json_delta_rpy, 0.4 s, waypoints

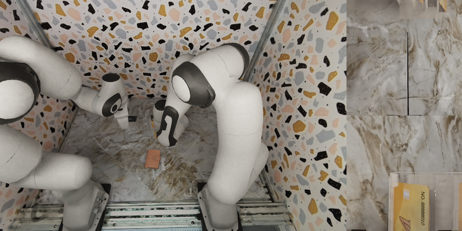R 346 -31 58, 14 5 -99, 95 27 15, 54. L 362 167 176, 7 2 -100, -96 -28 -7, 1. Camera -208 -72 868, 65 -3 -76, -2 -100 2

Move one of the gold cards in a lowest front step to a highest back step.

{"right": {"position": {"x": -0.7, "y": -0.4, "z": -8.6}, "grip": 0.72}, "left": {"rotation": {"roll": 0.0, "pitch": 0.0, "yaw": -0.1}, "grip": 0.00}}
